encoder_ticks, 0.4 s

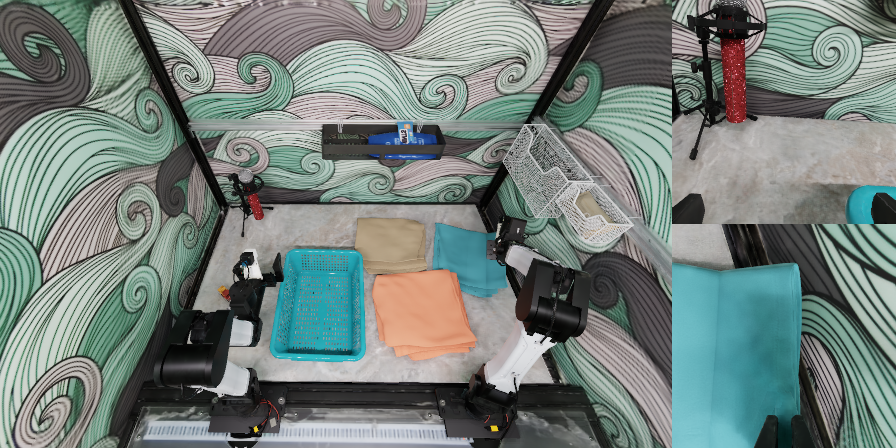R joints -20 111 70 -8 17 -14, 449 -518 82, 50 -49 -71, -33 -87 37, 9. L joints 1 87 12 73 2 -5, 367 301 154, 100 -3 -4, -3 -100 9, 94. Camera -105 63 881, 64 1 -77, 1 -100 -1
1823,3306,2850,1952,2242,1891,9,2056,3036,2179,2880,2075,1991,94

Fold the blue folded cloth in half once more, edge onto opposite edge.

1984,3286,3020,1723,2461,1924,3,2056,3036,2179,2879,2075,1991,94
